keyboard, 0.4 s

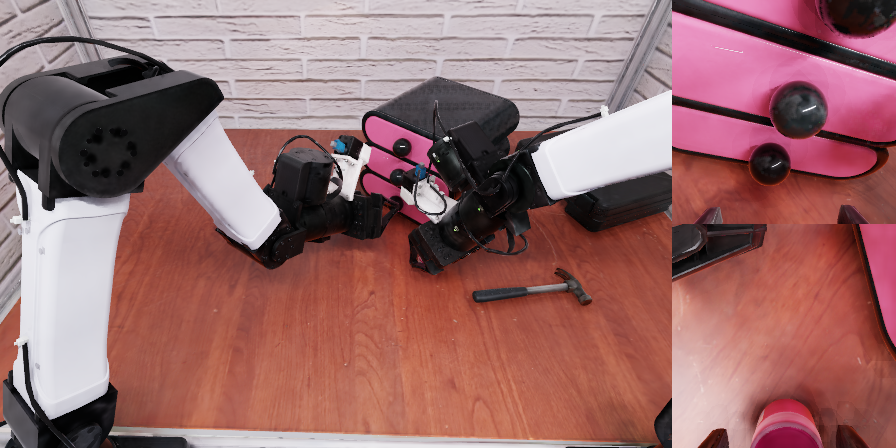R 146 470 436, -24 90 37, 84 0 54, 53. L 66 436 516, 70 35 62, 71 -30 -64, 57. Camera 502, -1 68 73, 100 1 0

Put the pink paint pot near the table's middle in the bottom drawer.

L> s1
